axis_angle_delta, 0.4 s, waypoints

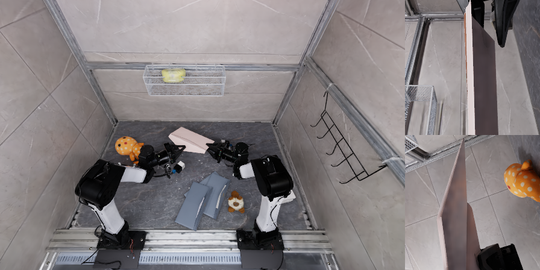R 400 -77 166, 45 89 -1, -34 16 -93, 22. L 379 50 185, 49 -87 -1, -1 0 -100, 1. Camera -141 -40 894, 65 -1 -76, 0 -100 1

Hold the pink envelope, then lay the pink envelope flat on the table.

right position: 1.1 -0.1 0.0; rotation: -0.03 0.16 -0.99 2.6; gripper: 0.5
left position: 0.0 0.0 0.0; rotation: 0.15 0.71 0.69 0.1; gripper: 0.0
